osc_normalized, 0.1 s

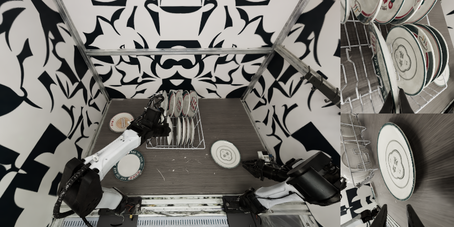R 177 -357 62, 52 67 -53, -33 -42 -85, 25. L 334 68 173, 43 -53 -73, -26 -85 46, 5. Camera -53 68 803, 63 -1 -78, -1 -100 1

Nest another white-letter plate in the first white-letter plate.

[0.000, 0.000, 0.000, 0.000, 0.000, 0.000, 0.41, -0.017, 0.008, 0.087, 0.063, 0.009, 0.007, 1.00]
